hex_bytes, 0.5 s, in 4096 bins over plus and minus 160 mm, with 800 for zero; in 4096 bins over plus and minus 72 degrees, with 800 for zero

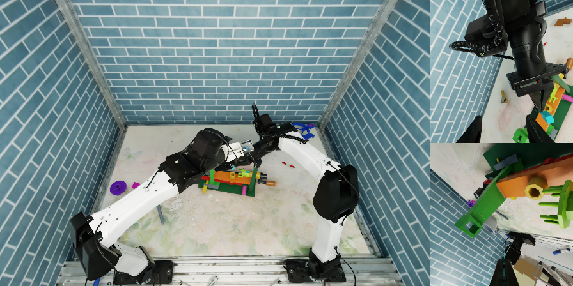R 86 700 470, -72 69 -10, 59 53 -61, 3. L 61 559 443, 55 45 70, 33 65 -68, 50. Camera 903, 1 77 64, 100 -1 0

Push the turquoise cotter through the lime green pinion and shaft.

8356EE46E9B371784FFFF8E68D98737CB84886A7BA
